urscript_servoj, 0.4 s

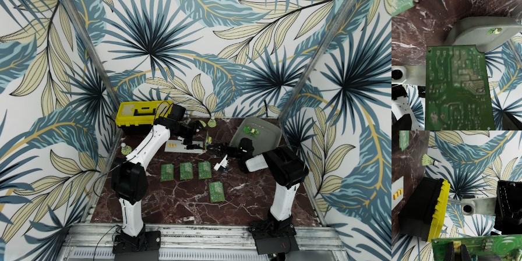R joints 16 111 42 71 -60 -107, 360 -47 171, 23 97 2, -30 5 95, 7. L joints -27 112 105 -49 47 -107, 374 -17 241, 0 -82 -57, 91 -23 33, 90. Camera -93 67 887, 63 -6 -78, -9 -100 1
servoj([0.2813, 1.9343, 0.7286, 1.2370, -1.0439, -1.8661]) # right
rq_move(235) # right
servoj([-0.4662, 1.9620, 1.8354, -0.8548, 0.8146, -1.8722]) # left
rq_move(1) # left

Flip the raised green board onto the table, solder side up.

servoj([0.2813, 1.9343, 0.7286, 1.2309, -1.0439, -1.8661]) # right
rq_move(255) # right
servoj([-0.4979, 2.0657, 1.9122, -0.8678, 0.8241, -1.8755]) # left
